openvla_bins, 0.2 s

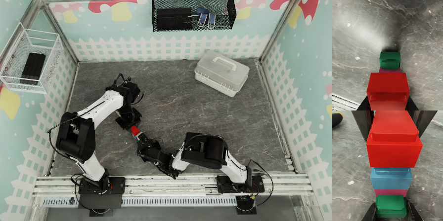R -121 154 994, -60 -44 67, 76 -57 30, 31. L -156 85 956, 10 62 77, 75 -56 35, 31. Camera 948, -2 -50 -86

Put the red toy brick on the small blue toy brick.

128 129 128 128 128 127 0 130 132 128 128 128 128 0
